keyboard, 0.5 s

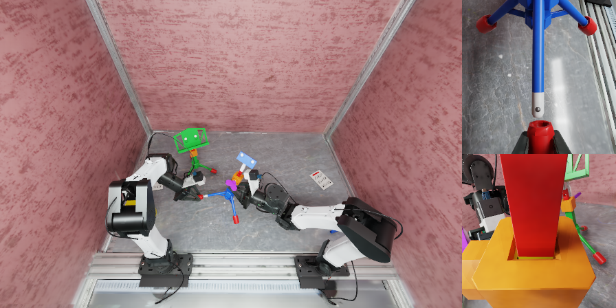R 25 663 369, -86 9 50, 50 32 81, 20. L -122 731 356, 73 66 -17, -2 -23 -97, 20. Camera 863, 2 78 63, 100 -3 0

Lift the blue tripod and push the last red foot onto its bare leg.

R> x13 L> d4 r1 x20
